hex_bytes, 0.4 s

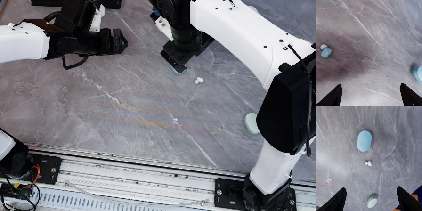R 85 549 397, 19 95 24, 71 -30 64, 78. L -137 626 486, 39 77 51, 92 -36 -15, 87. Camera 701, 0 91 42, 100 0 0

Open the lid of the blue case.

8B27B29658C0773DB12AB72E99E80B4F59EDBBF0D3
